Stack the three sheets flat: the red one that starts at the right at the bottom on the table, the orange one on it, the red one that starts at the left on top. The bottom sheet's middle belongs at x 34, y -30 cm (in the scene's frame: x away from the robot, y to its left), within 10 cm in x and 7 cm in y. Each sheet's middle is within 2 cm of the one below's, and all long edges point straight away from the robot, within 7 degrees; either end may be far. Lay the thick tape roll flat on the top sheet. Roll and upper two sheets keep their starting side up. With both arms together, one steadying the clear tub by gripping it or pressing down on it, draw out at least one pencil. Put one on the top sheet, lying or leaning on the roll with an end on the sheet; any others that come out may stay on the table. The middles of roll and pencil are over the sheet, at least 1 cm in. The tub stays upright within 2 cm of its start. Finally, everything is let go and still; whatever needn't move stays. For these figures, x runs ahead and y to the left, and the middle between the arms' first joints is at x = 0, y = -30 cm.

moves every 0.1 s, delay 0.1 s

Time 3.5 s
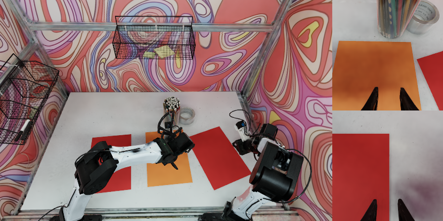C551 R587708373473576559593505537030 L508701368503572569599490506030

L529514494495497504500
L521515491495498504500
L515515490494498505500
L511514492494498505500
L512512494495498504500
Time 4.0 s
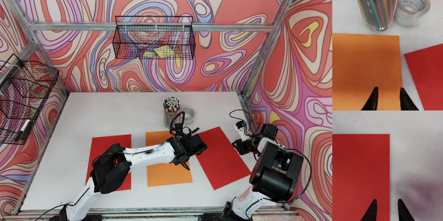C551 R587707373473576559593505537030 L520703368502575566599490508030

L509514492495499504500
L506514491495499505500
L503513492496499505500
L503511494496499504500
L502511493496499504500
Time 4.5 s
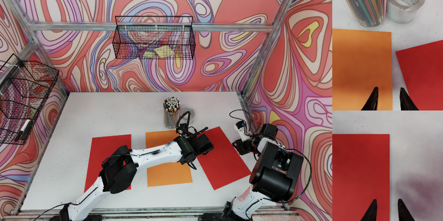C551 R587707373473576559593505537030 L525704368502577564599490510030

L503511494496499504500
L504512493496500504500
L502513493496500505500
L499512493497500505500
L497511494497500505500
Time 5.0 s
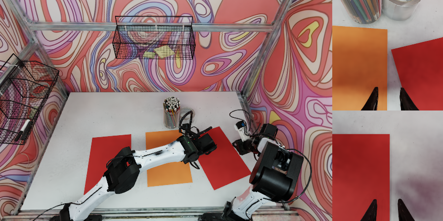C551 R587707373473576559593505537030 L528705367502578563599490510030

L496510494498500504500
L496509495498500504500
L496509495498499504500
L497508496498499503500
L498506497
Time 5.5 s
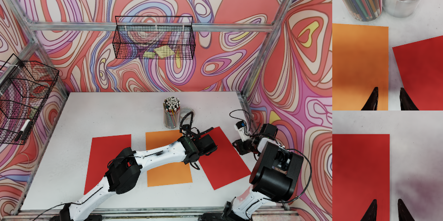C551 R587707373473576559593505537030 L527707366500579561599492510030

L498502499
hold
L500498501
L500498501
L500498501
L500498501
L500498501
L500498501
L500498501
hold
L500498501
R499508502 L502507500501501500500
R499517504 L504515499
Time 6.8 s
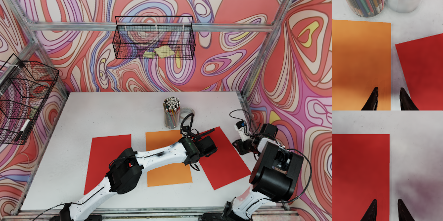C551 R588708373473576559593504537030 L527708366499579561599493511030

R499524503 L503524499
R498528501 L502529499
R496526497 L501531498
R496522497 L501531498
R496519497 L500529498
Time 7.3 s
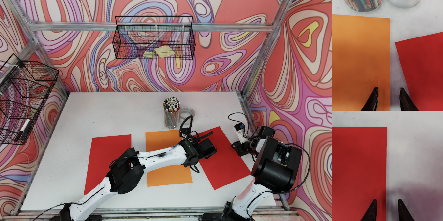C551 R588716374473576559593504537030 L527714366500579561599492511030

R496518497 L500527498
R495515496 L500521498
R495513494 L500517498
R495513492497501501494 L500514498500502502494
R495513491496501501494 L499515497499502502494
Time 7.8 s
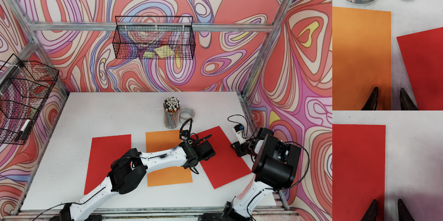C551 R589717376473574562593502537028 L528717366500579562599491511027

R495513490495501501500 L498515497499501503500
R495513490495501500500 L499514497499501503500
R496512490495501501500 L499513497499501503500
R496512490495501501500 L499513497499501502500
R495512490495500501490 L499513497498501502490
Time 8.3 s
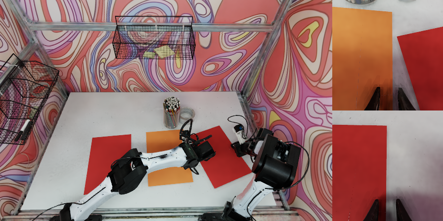C551 R588718376473573563593502537025 L528717366500578563599492510024

R495512490495500501490 L499513497498501502490
R497511491495501500494 L499512497497501501495
R499511491494501499500 L499511497497501501500
R499511491494501499500 L498511497497501501500
R499511491494501499500 L498511497497501501500
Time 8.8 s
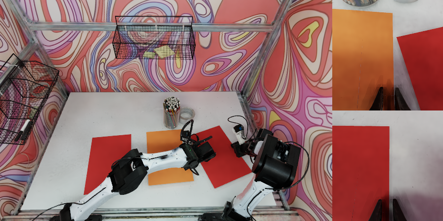C551 R587718376472572563593504538016 L528717367499577564599493510016

R499511491494501499484 L498511497497500501484
R499511491494501499484 L498511497496500501484
R501511491494502498492 L496511496496500502492
R501511491494502498492 L495511495496500502492
R501511491494502498492 L496511495496500502492
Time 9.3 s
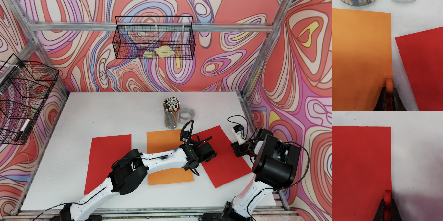C551 R587718376471572563592504538008 L529717367500576565599491509008

R501503491494502499492 L495503496496500502492
R501496491495502499492 L495495496496500502492
R501496492495502498492 L488483495496501496492
R501496493495502498492 L482470495497502489492
R501496493495501499492 L480467493497503488492
R501494489496506499492 L481454495498503485492
R501493484496511500492 L488442500500502479492
R501492483496512500492 L492439501501501480492
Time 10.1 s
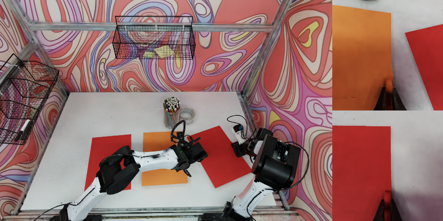C551 R587717374474574562593503535008 L521715362511579560598482506008

R502490479497516500492 L491431503503500477492
R502487476498519500492 L492423506506500473492
R501488481499516500492 L495429508507499477492
R502488488500513501492 L501430512509498479492
R501487488501514501492 L498431512510499477492
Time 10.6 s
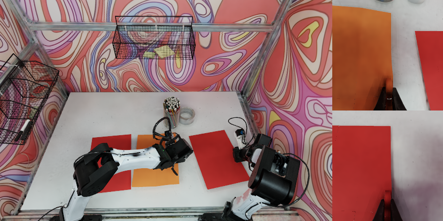C551 R587716366485577563598504518008 L515705360525579556594466505008

R501484484501516501492 L485436507508499477492
R501482482501517501492 L480433508508499477492
R500484491502512501492 L493432514510498479492
R499486499504507501492 L498435513510499480492
R498487504505502502492 L497442510509499482492
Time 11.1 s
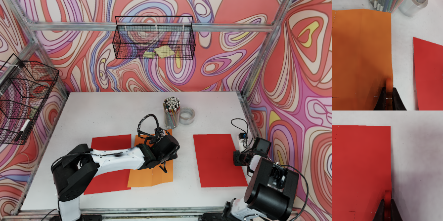C551 R587714359497579561600503501008 L508698359537574556588452505008

R497487506505500502492 L491447508508499484492
R498487506505500501492 L491445510509498484492
R498487506505500501492 L495445511510498485492
R498487506505499501492 L496446510510498485492
R498489506505498501492 L496448510509498486492
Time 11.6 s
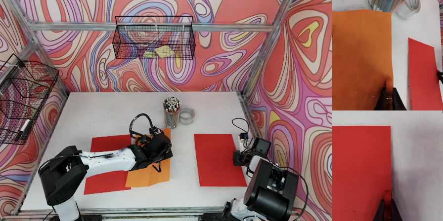C551 R587713359498579562600503499008 L504695358544571555583445505008

R497492506504498501492 L494449510509498487492
R497495505503498501492 L495448511509498487492
R498496505503499501492 L497450511510497488492
R499496504 L499453511510497489492
R500496504 L500455510509497491492
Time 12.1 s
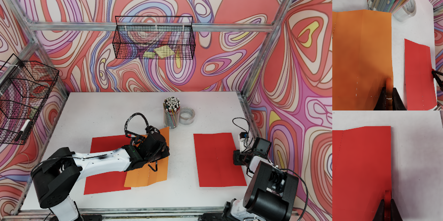C551 R587712360497577563600505500008 L502693358548569555581441504008

R501497503 L500455510509497491492
R501498503 L500455510509497491492
R501499502 L500455510509497491492
L500458510508497492492
L499467509507497494492
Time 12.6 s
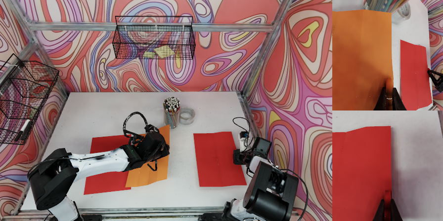C551 R587711361497576565600504500008 L502686359551564558577436502008

L500480507505498497492
L501489505503499499492
L501494503
L501497502
hold
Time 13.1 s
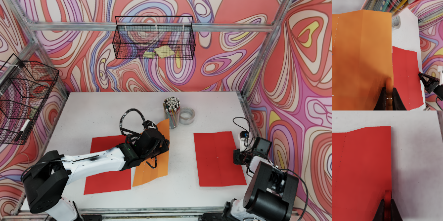C551 R587711361497576565600504500008 L502682360551560561576435501008

hold
hold
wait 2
R489501499
R477501500
R464502499
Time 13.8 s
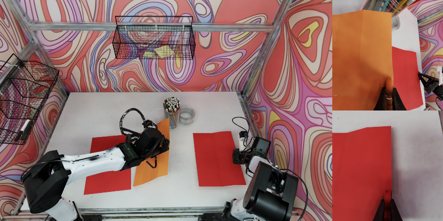C551 R583711361495576565600505502008 L502682361551560561576435501008

R461503498
R462504497499504499492
R477503498499506499492
R478503498499507499492
R476503499500507499492
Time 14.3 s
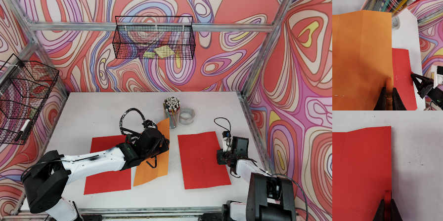C551 R566712361492576564600505506008 L502682361551560561576435501008

R467503499500506498492
R476503499500506499492
R479502500501508498492
R477503500501508498492
R469504500500507498492
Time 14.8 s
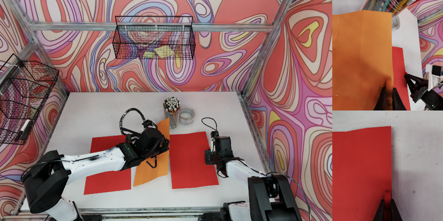C551 R550712361492576565600505507008 L502682361551560561576435501008

R478504500500507498492
R485501504501508498492
R487497507502508498492
R482497508502507498492
R480498507502506499492
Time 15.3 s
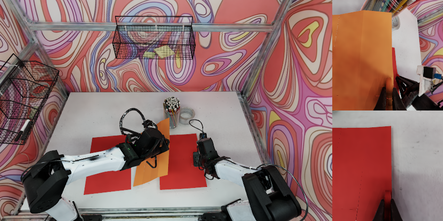C551 R538714360493577564600505506008 L502682361551560561576435501008

R481500505501506498492
R481500505501506498492
R481500505501506498492
R482502504501506497492
R486505503500506497492
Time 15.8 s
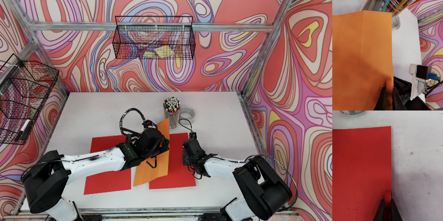C551 R526714360492576564600506506008 L502682361551560561576435501008

R490509503500505497492
R496508504501505497492
R498507504501505497492
R500504503501504497492
R502504503500503497492
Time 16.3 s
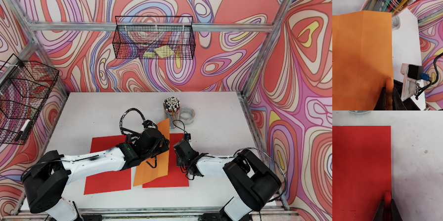C551 R522716361494576565600505503008 L502682361551560561576435501008

R504503502500502497492
R504503502500502497492
R504503502500502497516
R505503502500502497516
R505502501500501497513
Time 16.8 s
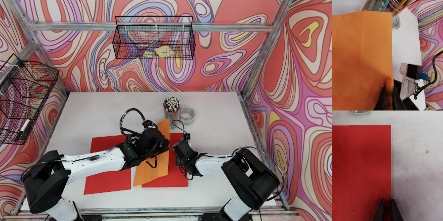C551 R522717361495576564600504502023 L502682360551560561576435501008

R503499502
R502498502
R502499501
R502493500
R502486500
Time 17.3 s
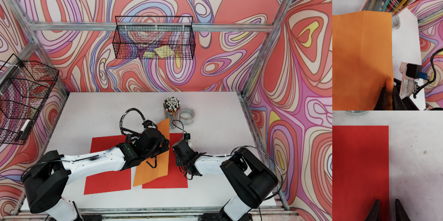C551 R522717361497576565600503501023 L502682360551560561576435501008

R501470500
R500455501
R500463500
R503480497
R506499493496500498500
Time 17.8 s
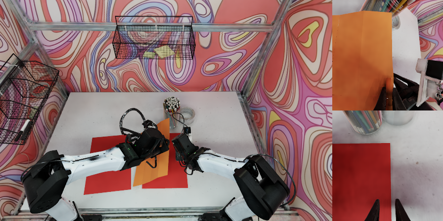C551 R521704363496574567600505501023 L502682360551560561576435501008

R505504493496500498500
R503501496
R501499498
hold
R499498500
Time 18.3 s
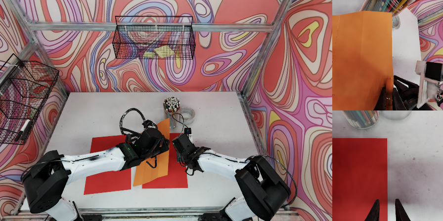C551 R523706361498577564600502501023 L502682360551560561576435501008

R499498500
R498497500
R499498500
hold
hold
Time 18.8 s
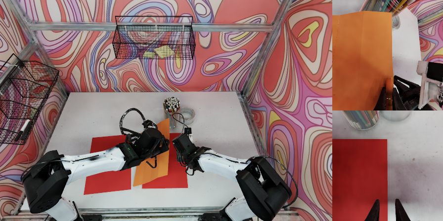C551 R523705361498576565600502501023 L502682360551560561576435501008

hold
hold
R513497505499498500519
R527493510498497500519
R535491512497497499510
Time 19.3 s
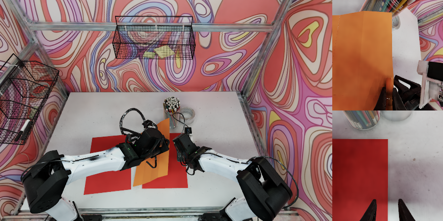C551 R525704363497576564600504500041 L502682360551560561576435501008

R537493510495495498500 L505504500500500504492
R535496507493492498500 L510508500500500508492
R533495508494492498500 L513510500500499511492
R532490510495491499500 L518517498501499515492
R530488512495490499500 L523522496501499518492
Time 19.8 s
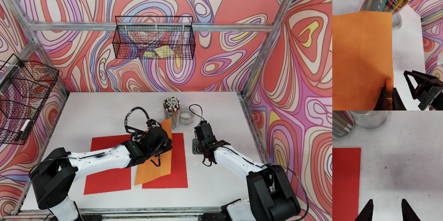C551 R543701368497580560600503500041 L506684362547564561580440502008

R529488512495490500500 L523525497501499519492
R530490511495490500500 L519529497501499521492
R531493510494490499500 L516530498501498522492
R530497508492491499500 L514529498501498522492
R527499508492491500500 L511535497501499523492
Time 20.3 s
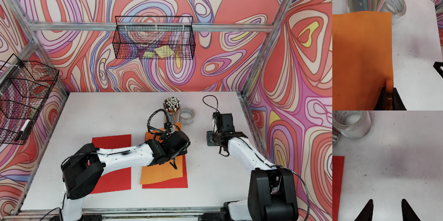C551 R558694374496581558600502504041 L520694362533573560591458501008

R525499507492490500500 L506541496501499525492
R519501504493491500500 L501538497501499523492
R515502503493492501500 L496539496502499524492
R511503501493492501500 L492538496502499526492
R506505501494494501500 L492532497502499520492
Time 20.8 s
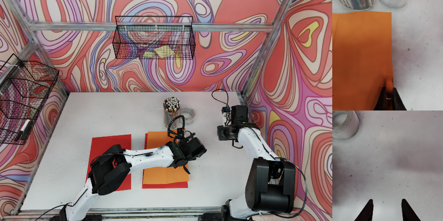C551 R568691378493585553599502510041 L526709362515579560598480501008

R502506499496495501500 L491527496502499515492
R498507498496496502500 L488516495502499511492
R498507498497498502500 L491507497502499507492
R499506499497499502500 L492504497502500506492
R499506500 L493504497502500506492
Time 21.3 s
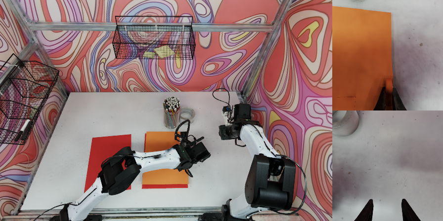C551 R569691377491586551599502513041 L525715362508580560599489501008

R499505500 L493504497502500506516
R500502501 L493504497501500505516
L495504497501500504513
L496504497501500503500
L497504498
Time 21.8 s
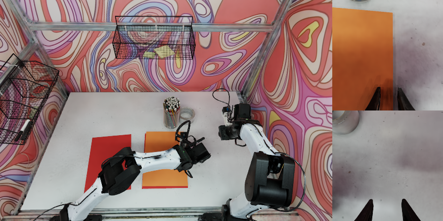C551 R569692377490586549599504514041 L524715362506579561600492501023

L498504498
L498496499
L498487499
L499472500
L502456501
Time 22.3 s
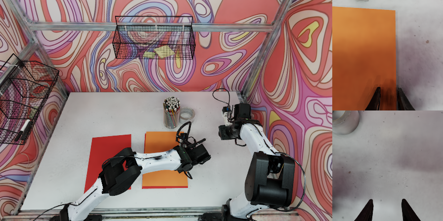C551 R569692377490586549599504514041 L523716361503580560600496501023

L504455502
L491454501501499497506
L475455500501499498506
L465452500501498498500
L473456501502498496500
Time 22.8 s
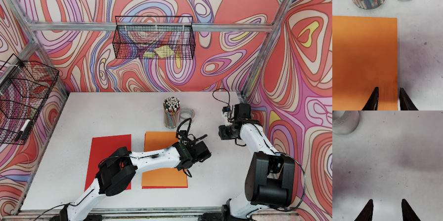C551 R569692377490586549599504514041 L518707359500580559600499501029

L470466505502497496500
L464479504501497497500
L456486502501497498500
L469483504502498495500
L473479506503498493500
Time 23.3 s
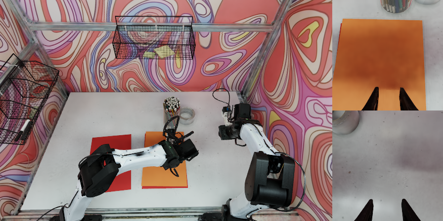C551 R569692377490586549599504514041 L502704358495581558600504504029

L473479506504498492500
L464484504503498494500
L472484505503498494500
L474484505503499493500
L472486504504499493500
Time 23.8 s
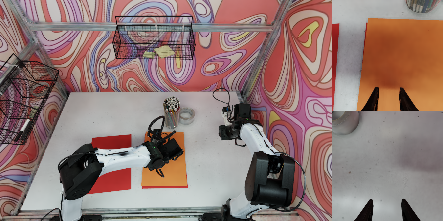C551 R569692377490586549599504514041 L489704358493581559600504506029

L463488502503498494500
L474486504503498493500
L476488505503499493500
L474491504503499493500
L466495502502499494500
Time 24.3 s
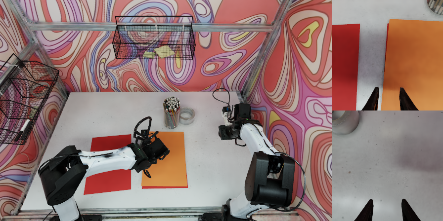C551 R569692377490586549599504514041 L473705357491580559600506508029

L475493503502499494500
L483494504502500493500
L488496504502501493500
L487498503502501493500
L490497504502500493500
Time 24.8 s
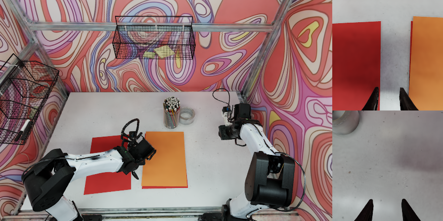C551 R569692377490586549599504514041 L461707356488580558599508510029

L495494504503501492500
L500493505503501492500
L500493504502501492500
L500493505502500493500
L499494504502500493500
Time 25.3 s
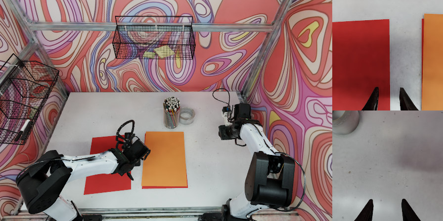C551 R569692377490586549599504514041 L457709356488580559599508510029

L498494503502500493500
L498494503502500493500
L501492503502500493500
L504491504503500493500
L505491504503500493500
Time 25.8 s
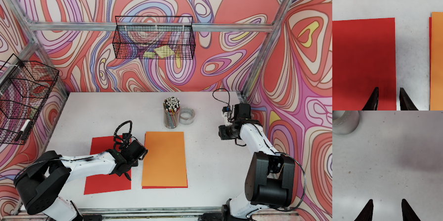C551 R569692377490586549599504514041 L455710356487580559599508511029

L505491503502500493500
L505491503502500493500
L505491503502500493500
L504492503502500494500
L503496502501500496500
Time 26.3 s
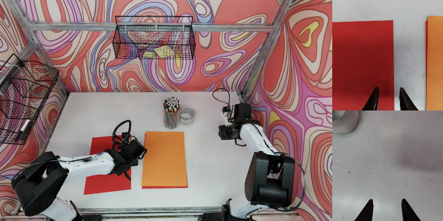C551 R569692377490586549599504514041 L455708357490579560599504511029

L502499500
hold
hold
hold
hold
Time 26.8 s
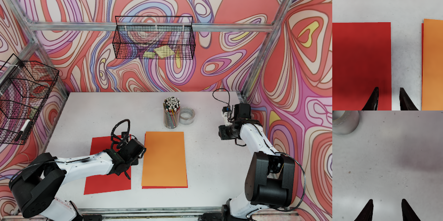C551 R569692377490586549599504514041 L456708357492579560599502511029

L500508501
L501517502
L501525502
L501530501
L501527501
L502521503
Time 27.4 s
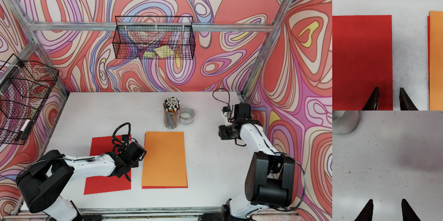C551 R569692377490586549599504514041 L456715357491580560599503511029

L503517504
L503517503
L501514501
L501511500
L500512499498501501494
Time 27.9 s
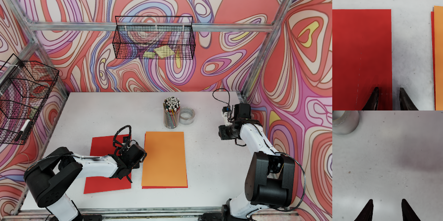C551 R569692377490586549599504514041 L456718358493578562599501511029

L500511498498501501494
L500512498
L500512497497501501500
L500511496497501501500
L499510495497501501500
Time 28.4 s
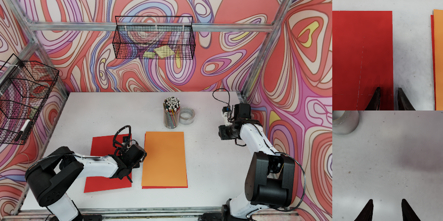C551 R569692377490586549599504514041 L456718359492577563599500512024

L499510495496501501491
L499510495496501501491
L500510495496502501495
L500511494496502501500
L500510494496502501500
